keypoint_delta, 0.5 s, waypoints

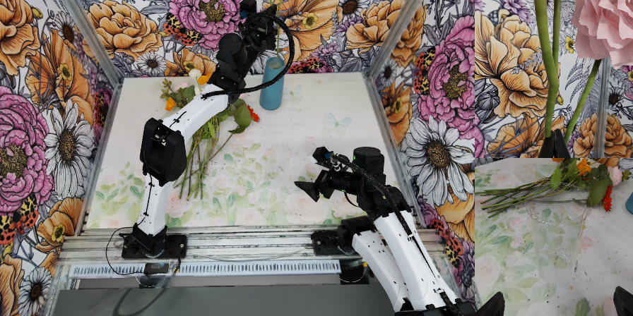R 190 714 342, -71 50 49, 57 0 82, 94. L 84 427 683, 53 -41 75, 80 -6 -60, 3. Camera 888, -2 88 48, 100 2 0

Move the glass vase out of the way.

R431521555498503495503505502 L509593526498510507505509502
